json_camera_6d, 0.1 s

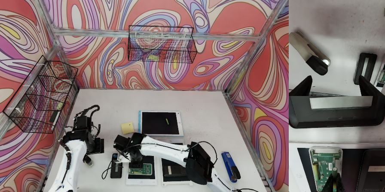R -42 351 828, -4 66 75, 2 -75 66, 7. L -253 264 784, -7 47 88, 99 -9 13, 75. Camera 894, 3 -66 -75
{"right": {"position": [-0.042, 0.351, 0.828], "rotation": [-0.999, -0.036, -0.016, 0.016, -0.752, 0.659], "gripper": 0.007}, "left": {"position": [-0.253, 0.264, 0.784], "rotation": [-0.142, -0.878, 0.457, 0.988, -0.094, 0.126], "gripper": 0.075}}

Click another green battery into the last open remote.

{"right": {"position": [-0.044, 0.352, 0.834], "rotation": [-0.999, -0.048, -0.014, 0.027, -0.751, 0.660], "gripper": 0.000}, "left": {"position": [-0.253, 0.264, 0.784], "rotation": [-0.142, -0.878, 0.457, 0.988, -0.094, 0.126], "gripper": 0.075}}
